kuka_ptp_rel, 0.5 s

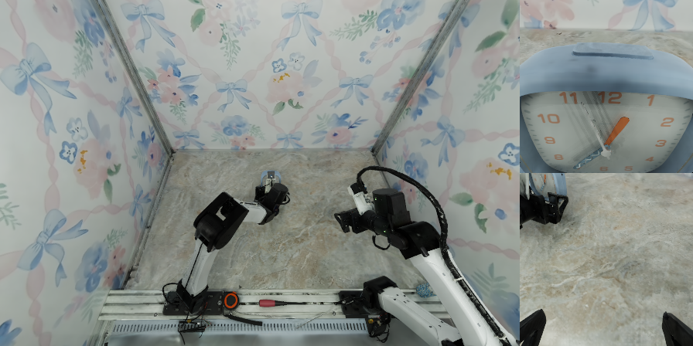R joints 17 47 53 -51 -3 -3, 236 -230 221, 65 23 -72, 34 -94 0, 91. L joints -41 122 67 23 -36 -22, 460 25 57, 90 -2 -44, -1 -100 3, 89. Camera -122 73 875, 63 0 -77, 0 -100 0

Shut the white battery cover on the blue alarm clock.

R: PTP_REL {A1 -0.04, A2 0.00, A3 -0.02, A4 -0.12, A5 0.52, A6 0.22}
R: GRIP(91.1)
L: PTP_REL {A1 0.17, A2 4.26, A3 0.21, A4 4.58, A5 0.64, A6 0.68}
L: GRIP(49.0)
